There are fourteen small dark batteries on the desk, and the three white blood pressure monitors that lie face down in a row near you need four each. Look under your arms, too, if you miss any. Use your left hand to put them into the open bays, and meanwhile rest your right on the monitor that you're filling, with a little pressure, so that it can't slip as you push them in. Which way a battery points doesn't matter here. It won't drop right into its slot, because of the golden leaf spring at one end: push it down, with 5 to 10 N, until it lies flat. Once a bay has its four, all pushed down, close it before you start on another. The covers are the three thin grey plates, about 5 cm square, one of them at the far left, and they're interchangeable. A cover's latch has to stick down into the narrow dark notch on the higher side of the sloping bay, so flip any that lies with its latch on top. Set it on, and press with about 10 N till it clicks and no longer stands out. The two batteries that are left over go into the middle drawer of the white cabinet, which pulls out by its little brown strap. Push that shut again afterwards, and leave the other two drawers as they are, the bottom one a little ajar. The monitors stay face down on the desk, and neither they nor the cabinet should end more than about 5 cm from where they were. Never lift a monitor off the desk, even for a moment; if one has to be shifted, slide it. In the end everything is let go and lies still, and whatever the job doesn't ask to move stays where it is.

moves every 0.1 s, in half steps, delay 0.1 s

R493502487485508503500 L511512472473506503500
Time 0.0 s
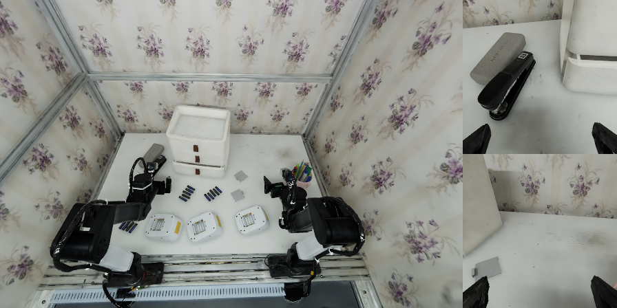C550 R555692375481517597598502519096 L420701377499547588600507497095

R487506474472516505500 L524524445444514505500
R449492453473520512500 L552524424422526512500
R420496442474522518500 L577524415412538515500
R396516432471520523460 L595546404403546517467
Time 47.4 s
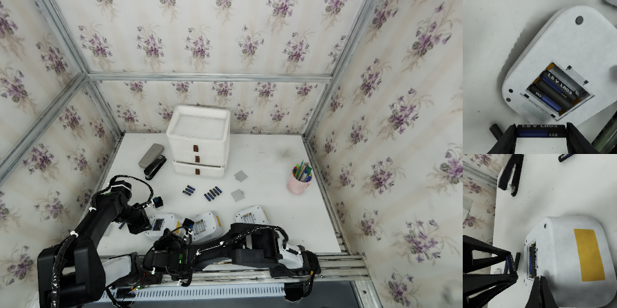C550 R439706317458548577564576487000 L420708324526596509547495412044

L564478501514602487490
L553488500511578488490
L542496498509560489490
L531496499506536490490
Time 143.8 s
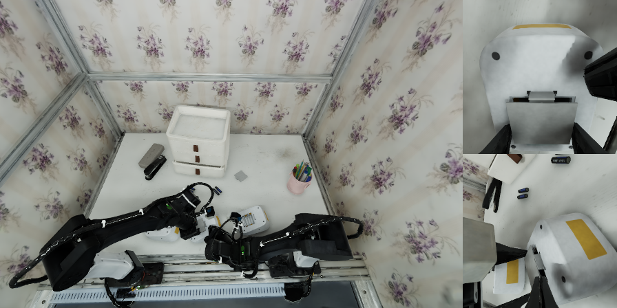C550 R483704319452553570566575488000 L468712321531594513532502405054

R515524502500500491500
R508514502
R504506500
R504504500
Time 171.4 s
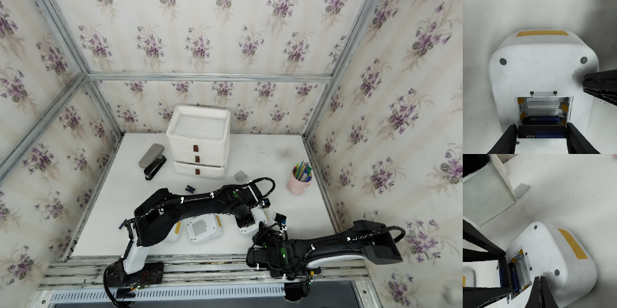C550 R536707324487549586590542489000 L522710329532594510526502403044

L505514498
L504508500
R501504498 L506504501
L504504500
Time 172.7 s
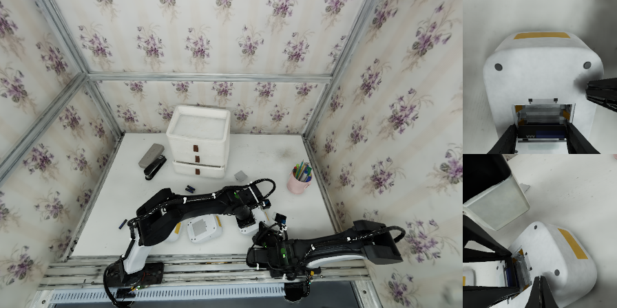C550 R536707324487549586590542489000 L523712329532594510526501403044

hold
hold
hold
L499500502500500500514
L499500502500500500506
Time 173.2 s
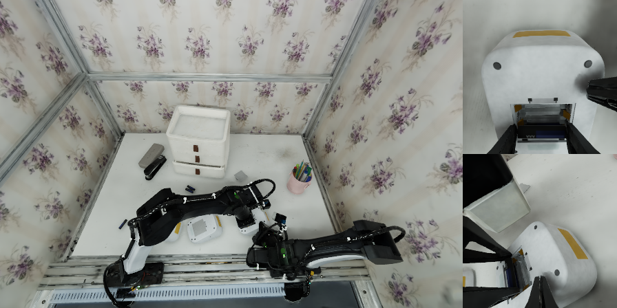C550 R536707324487549586590542489000 L523712329532594510526501403045

hold
hold
R501504498
R501504498
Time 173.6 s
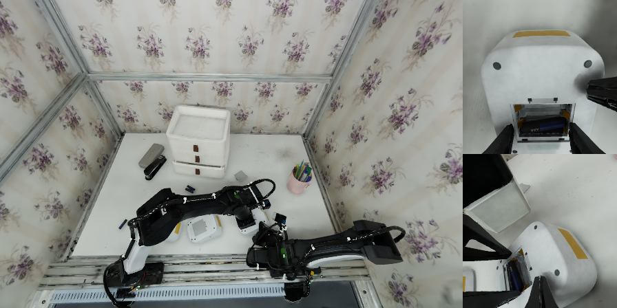C550 R536707324487549586590542489000 L523712329532594510526501403050

hold
L488472493499498502500
L477444487498496503500
R501504498 L479446488
L487442495
R501504498 L503450502504496493470
R501504498 L514462508505496491470
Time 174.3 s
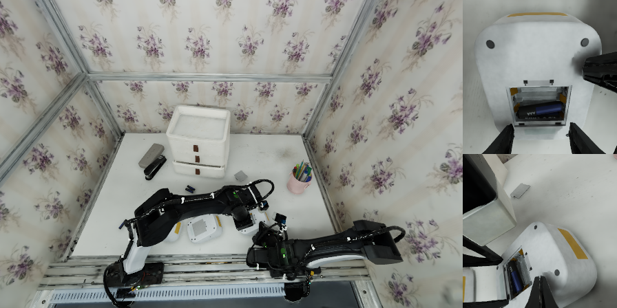C550 R536707324487549586590542489000 L519711327528596508526500403043

R501504498 L517478510505496491484
L518494512504496493500
L518492512504496493500
R501504498 L515494511503496495500
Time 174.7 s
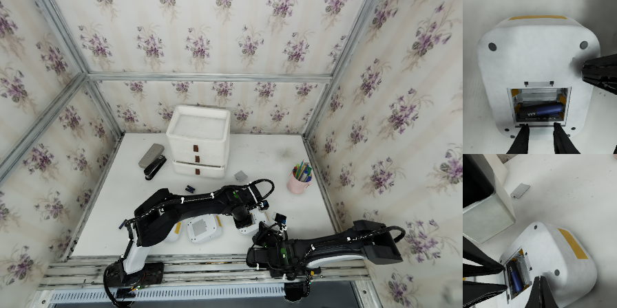C550 R536707324487549586590542489000 L520711327529595508526500403021

L511494509
L509492508
L509490508
R501504498 L508490507
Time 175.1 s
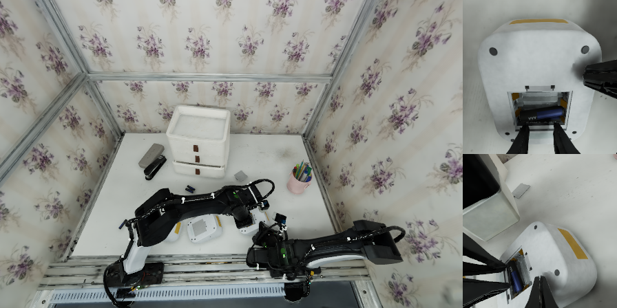C550 R536707324487549586590542489000 L521711327529595508526501403021

L512498507
L516504509
L512516507
L505524503502500501500
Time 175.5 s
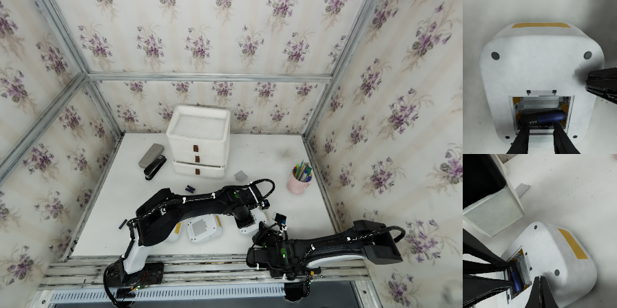C550 R536707324487549586590542489000 L521711328530595509527500404021

R501504498 L502532501500500504500
L497544498499500506500
L497542498499500506500
L497540498499500506500
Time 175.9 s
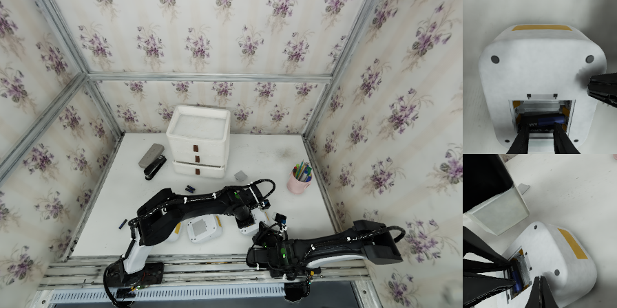C550 R536707324487549586590542489000 L522712328530595509527500404021

L493534496499500506500
L493534496499500506500
L493534496499500506500
L493534496499500506500
L493534496499500506500
L493534496499500506500
L490506494
L487480495
L477454501501496503500
L467428509503490499500
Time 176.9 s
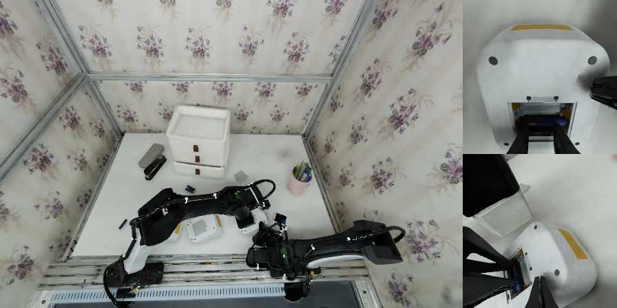C550 R536707324487549586590542489000 L522713328529595509527500404021

L434422541508476491540
L402418569513462485540
L365446594512452486522
L357474603514448487500
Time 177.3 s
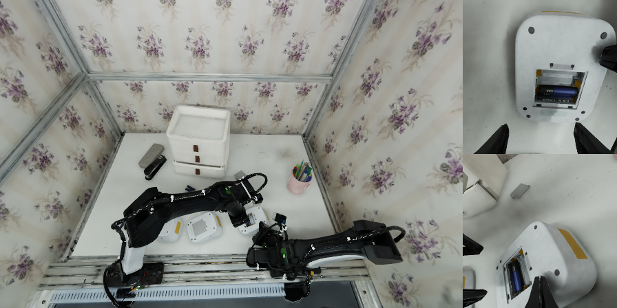C550 R536707324488549586590542489000 L515706330530595511534500406060

L362496599513450489500
L365502594513452489500
L368496596514452487500
L369490599517452486500
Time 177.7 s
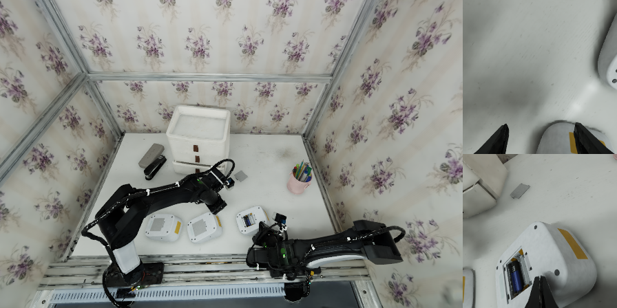C550 R536707324488549586590542489000 L490707346527594522559501420060

L370490597517454486500
L371492595516456488500
L388502582517460491500
L405510571517466491500
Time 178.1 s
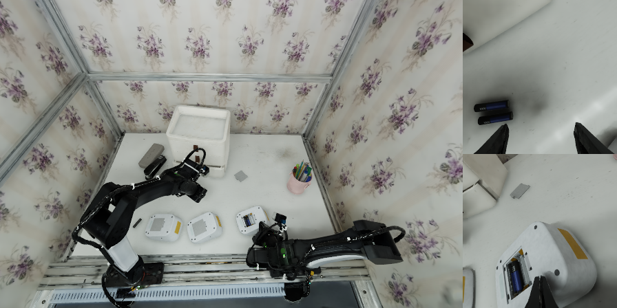C550 R536707324488549586590542489000 L467710361523592533580502440060

L444526538510478494500
L469540515505486496500
L486534504501494498500
L491520500
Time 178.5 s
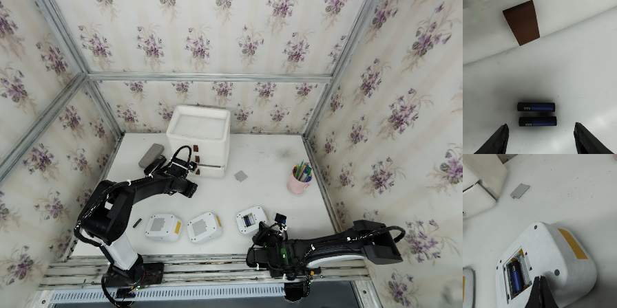C550 R536707324488549586590542489000 L455715369520590540588502453060

L495502504
L495496504
L495498502
L493498501
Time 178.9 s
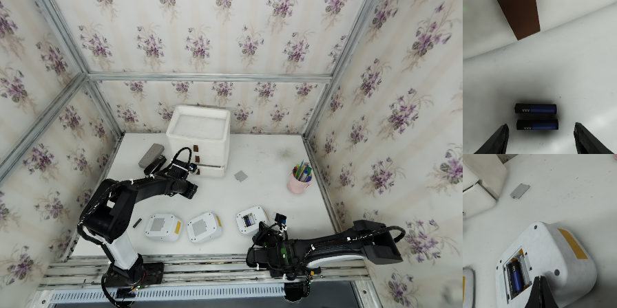C550 R536707324488549586590542489000 L456716369520589540588502453060

L495508502
L495516504504498497500
L499524502501500498500
L499530497
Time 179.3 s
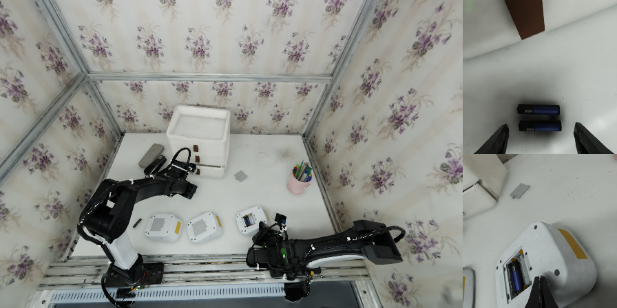C550 R536707324488549586590542489000 L455717369520589541589502454060

L499524497
L501512498
L502504501
hold
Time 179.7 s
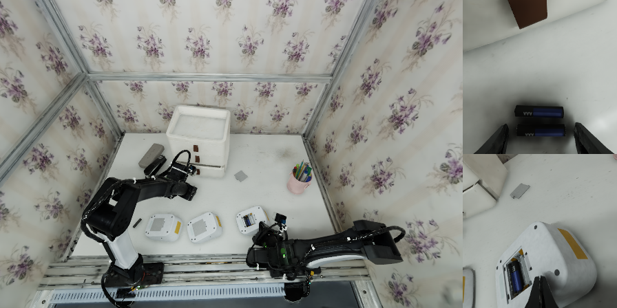C550 R536707324488549586590542489000 L455720369520589541589502454060

L501504498
L501504498
L499504497
L499506497
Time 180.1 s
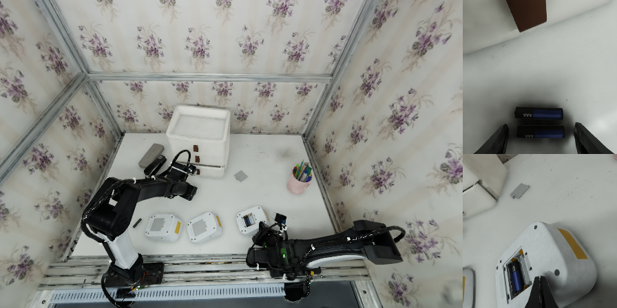C550 R536707324488549586590542489000 L455720369520589542589501454060

hold
hold
hold
hold
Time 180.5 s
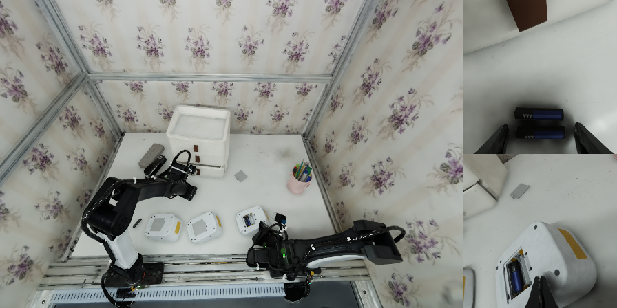C550 R536707324488549586590542489000 L455720369521589542589501454060

L499502497499500502476
L499502497497500501476
L500502496497500501487
L500502496497500501493
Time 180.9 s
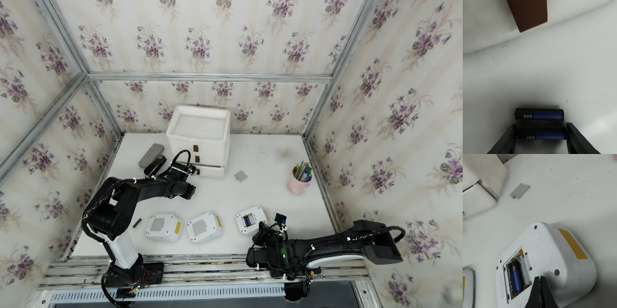C550 R536707324488549586590542489000 L455720370521589542589501454044

L500502496497500501493
L500502496497500501493
L509484480493506505490
L518464464487512507490
L557446440488526509490
L594428427493538508490
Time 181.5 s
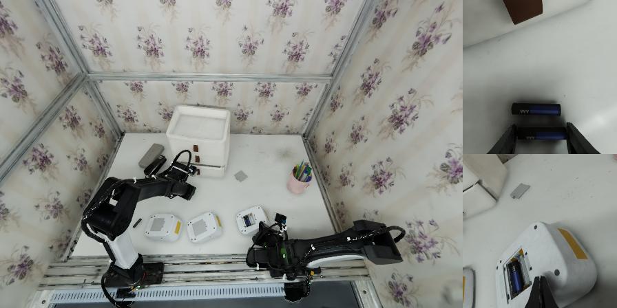C550 R536707324488549586590542489000 L456720367519591537588501452044

L624418423500546504490
L631416429503546504490
L627422429503544504490
L623426427502542505490
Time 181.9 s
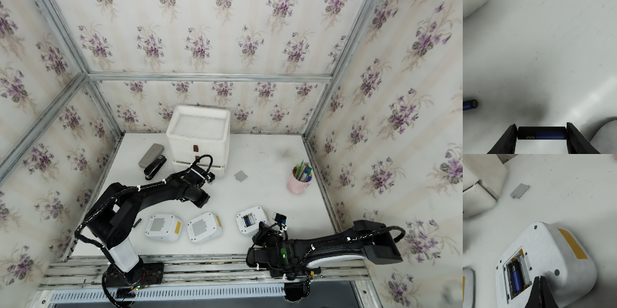C550 R536707324488549586590542489000 L475712353524593526573500431044

L623432424500542504490
L621440423499542506490
L621450423498542508490
L623452424498542508490
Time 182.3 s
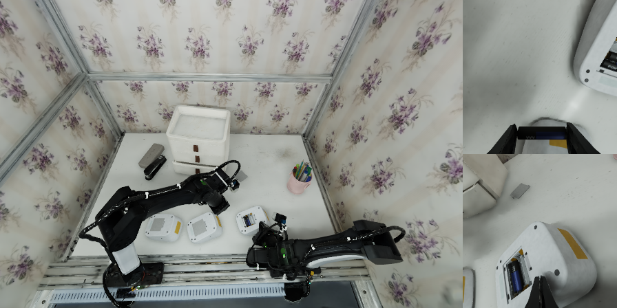C550 R536707324488549586590542489000 L498703340529594519553500415044

L619466438500538504490
L614480452502536501490
L588516469503526499490
L570540486504520497490
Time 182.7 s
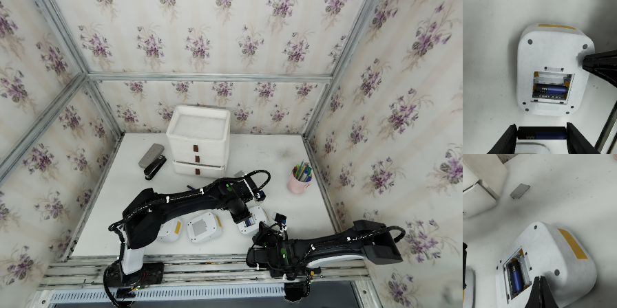C550 R536707324488549586590542489000 L518700329530595511534500406044

L542544498504512497490
L537532507505508496490
L532504509505506491490
L529488509506504490490
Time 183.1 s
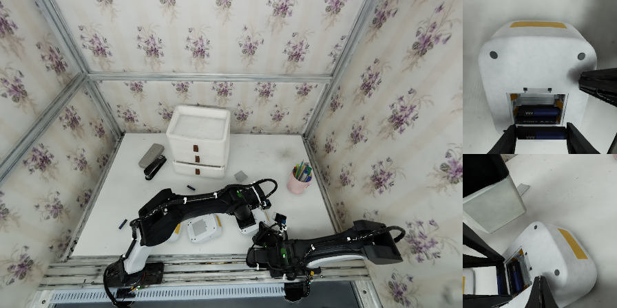C550 R536707324488549586590542489000 L522710327526596508529500404044

L527478508507504488490
L527476506506504490490
L524478506506504490490
L522478506505504491490
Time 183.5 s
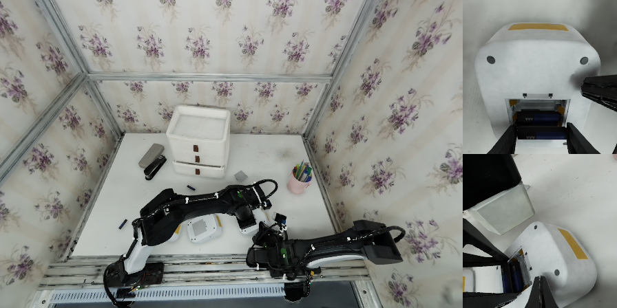C550 R536707324488549586590542489000 L522711327526596508528500404044

L524484506505502491490
L522494506505502491490
L516506504
L508514502
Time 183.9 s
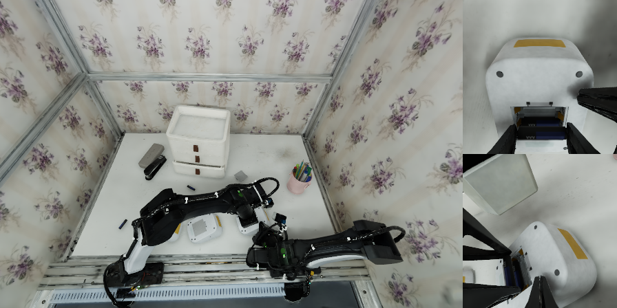C550 R536707324488549586590542489000 L525709329531595510528501404044

L502516501
L497516498
L495514497
L493514496
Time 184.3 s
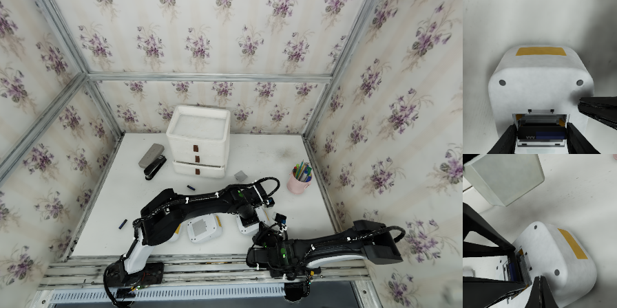C550 R536707324488549586590542489000 L527709329533594511528501404044

L493516496
L493516496
L493514496
L493514496
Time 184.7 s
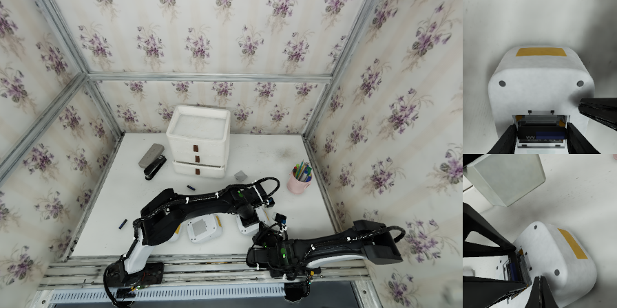C550 R536707324488549586590542489000 L527710329532594511528501404044

L495508497
L497502498
hold
hold
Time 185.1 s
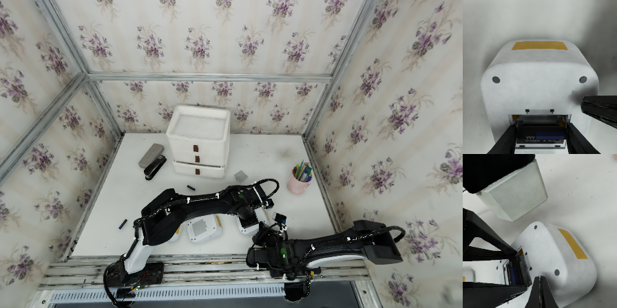C550 R536707324488549586590542489000 L526711329531595510527501404044

hold
L502498501499500502514
L502498501499500502506
hold
L502500497
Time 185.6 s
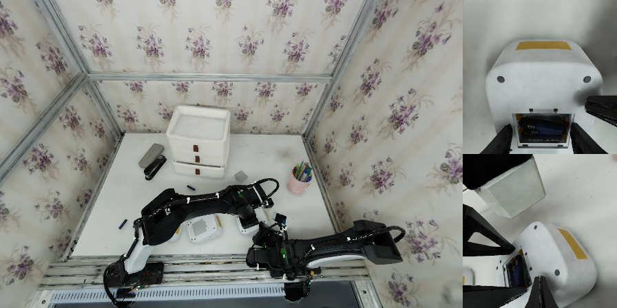C550 R536707324488549586590542489000 L526711329531595511528502404052

L502498497
hold
hold
L489472496
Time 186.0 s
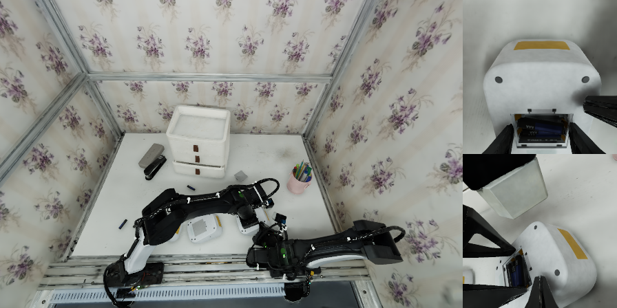C550 R536707324488549586590542489000 L526711329530595510528501404050

L474444493
L476444494
L484442500503500495500
L500454504506500490470
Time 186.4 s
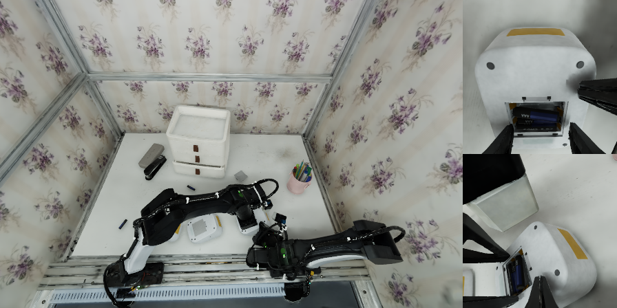C550 R536707324488549586590542489000 L523710327527596507527499404050

L508468507508500491470
L510488506507498492483
L512504507507498492500
L509504509506498494500
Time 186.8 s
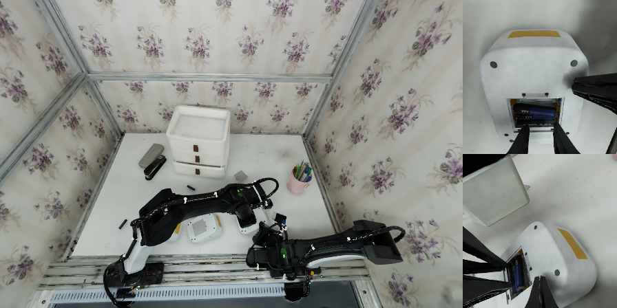C550 R536707324488549586590542489000 L523709327528596507526499404021

L505504507505498496500
L501504507
L498504508
L496504507
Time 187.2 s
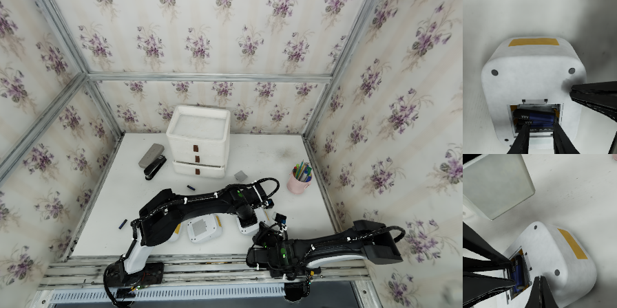C550 R536707324488549586590542489000 L525708327531595508526500403020

L497504505
L499508506
L502510508
L503516506
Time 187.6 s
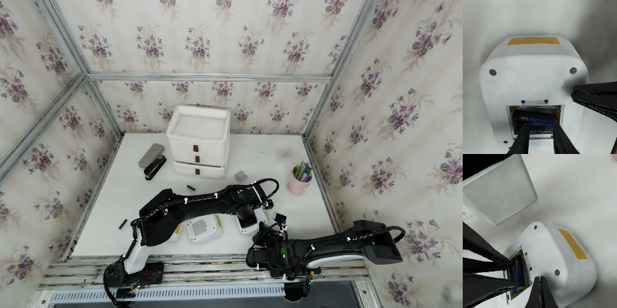C550 R536707324488549586590542489000 L525709327531595508526500403020

L502522505
L496530503500498504500
L495534502499498506500
L494542499498498508500
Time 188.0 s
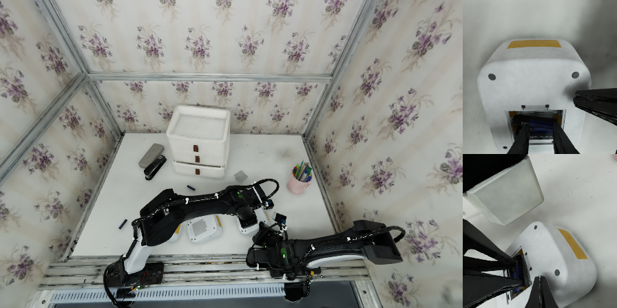C550 R536707324488549586590542489000 L526710328532594509526500403020

L492548498497498510500
L492548498497498510500
L489544499497498510500
L488538498497498510500
L488538498497498510500
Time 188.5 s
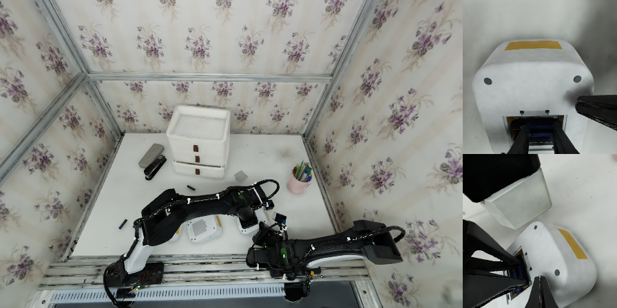C550 R536707324488549586590542489000 L526712328532594508526500403020

L488538498497498510500
L488538498497498510500
L487538499499498511500
L487538499499498511500
L494500499501498503500
L500462500502498497500
L485442515504492493500
L468422528509484489500
L430422559512470482540
L395432590517458478540
L370454613517450478523
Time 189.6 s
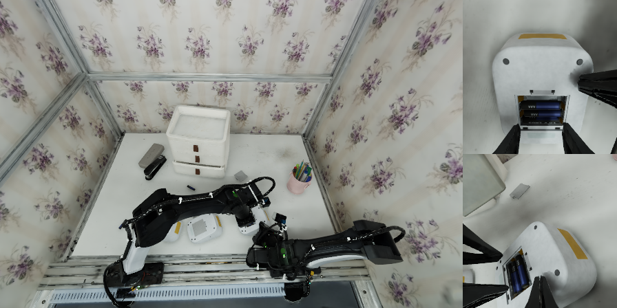C550 R536707324488549586590542489000 L520707330534593512531501405048

L369470619519448479500
L376476614520450477500
L378476611520452477500
L379474613523452476500
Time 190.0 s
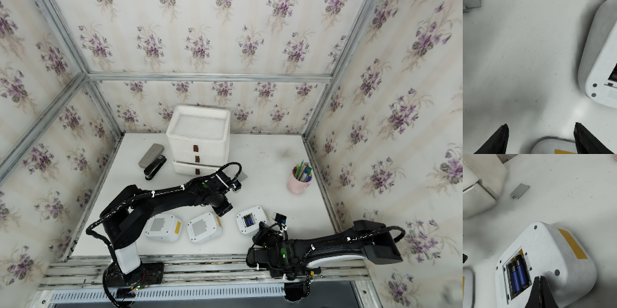C550 R536707324488549586590542489000 L495708346533591525556502417060

L378470615523452476500
L376472614524454477500
L377474612526456478500
L394482599525462480500
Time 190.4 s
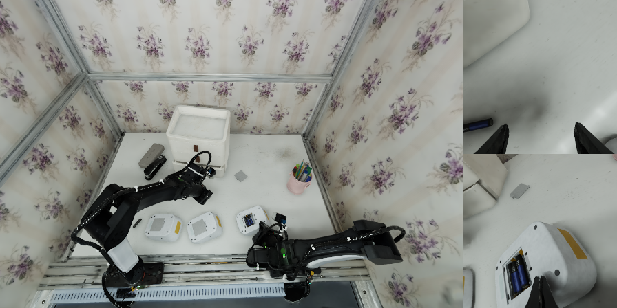C550 R536707324488549586590542489000 L475709360530587538574503433060

L411490585523468483500
L448512551514480487500
L471540523504488493500
L493538505499494497500
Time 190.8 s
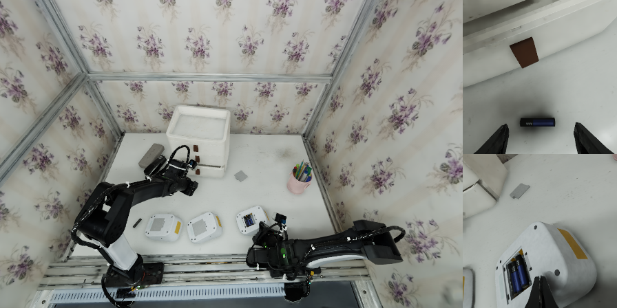C550 R536707324488549586590542489000 L457712373526582550587503450060

L499520502
L503492511506498494500
L503484515507498495500
L501488510505498496500
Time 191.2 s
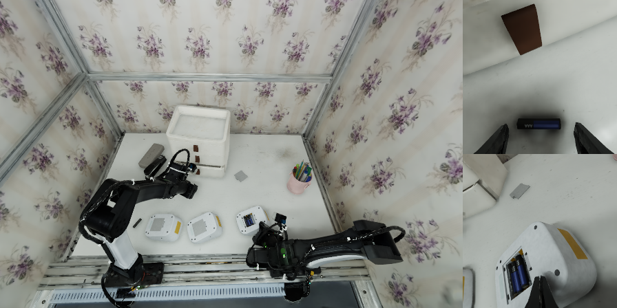C550 R536707324488549586590542489000 L456717372525584549587502451060

L501490507505498496500
L501498510505498496500
L501508510506498497500
L499518506504498497500
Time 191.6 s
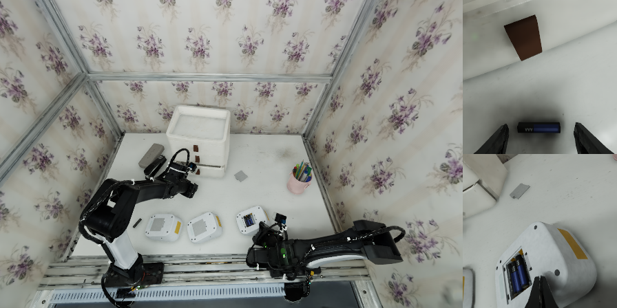C550 R536707324488549586590542489000 L457717373526583550587502451060

L497530498498498499500
L497526498
L497514498
L497506501
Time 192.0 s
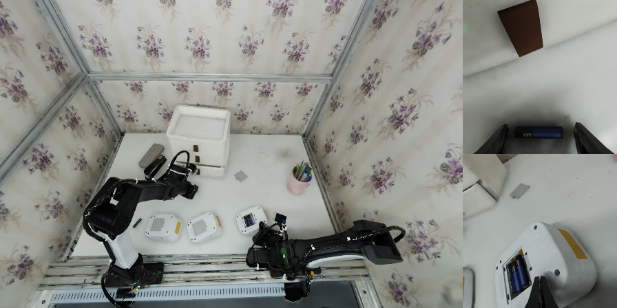C550 R536707324488549586590542489000 L457720373527582551587502451060

L497504501
L497506498
L497506498
L497506498
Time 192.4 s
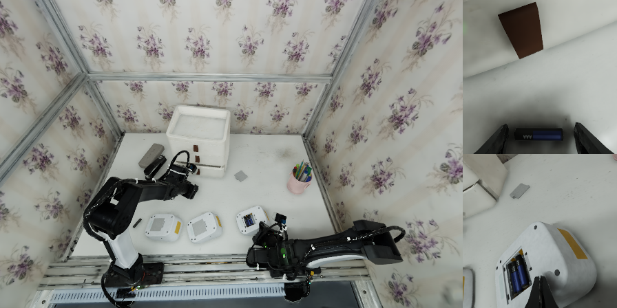C550 R536707324488549586590542489000 L457720374527582551587501452060

L497506498
L498504499
hold
hold
L498502499499500502476
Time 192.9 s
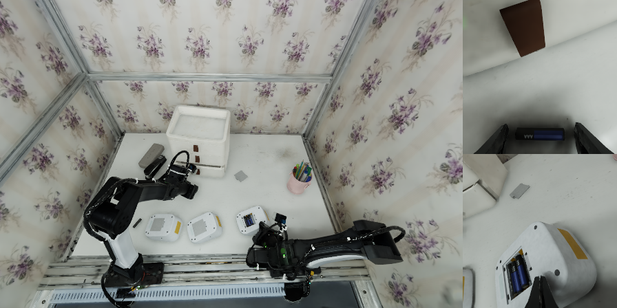C550 R536707324488549586590542489000 L457720374527582551588501452060

L498502499499500502476
L499502497499500502487
L499502497499500502493
L499502497499500502493
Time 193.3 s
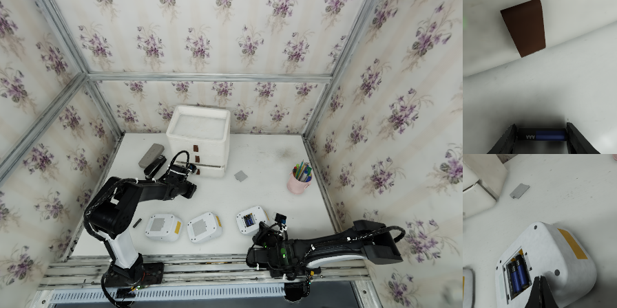C550 R536707324488549586590542489000 L457720374527582551588501452044

L499502497499500502493
L510486478493508505490
L522468460486514508490
L564456435483526514490
L604442416487538515490
L634436412492546514490
